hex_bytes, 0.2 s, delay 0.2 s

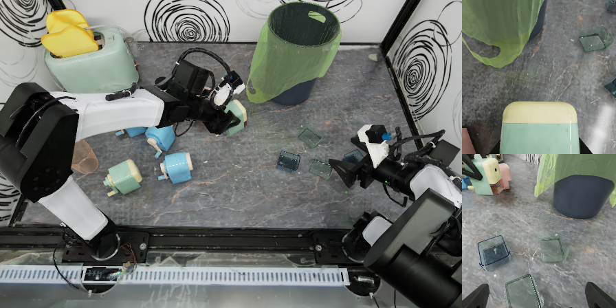R 289 599 343, -61 39 69, 75 -1 66, 92. L -1 599 461, 64 68 36, 52 -4 -85, 54. Camera 703, 0 87 49, 100 0 0

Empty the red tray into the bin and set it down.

8F47648E98FB8307A500088F83173769781C8FC903
